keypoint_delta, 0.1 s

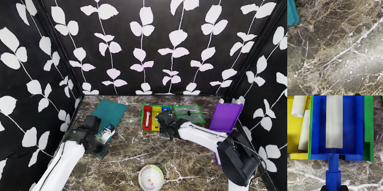R 129 762 447, 2 86 51, 100 1 -6, 14. L -201 683 291, 13 97 21, 87 -1 -50, 36. Camera 836, -1 72 70, 100 1 0

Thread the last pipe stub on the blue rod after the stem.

R501500500516502499488501500 L500500500504500498496500502
